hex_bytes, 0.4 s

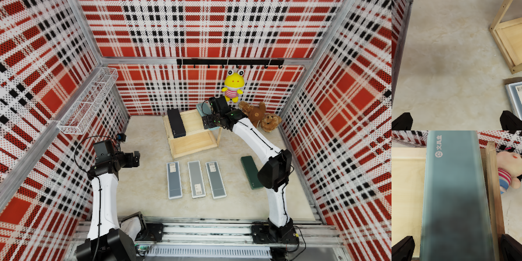R 91 639 603, -20 73 66, 95 -2 31, 86. L -321 673 399, 1 72 69, 100 -1 -1, 86. Camera 882, 0 77 64, 100 0 0

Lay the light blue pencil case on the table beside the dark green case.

7E677380C7B07F785A000800800800800800800013
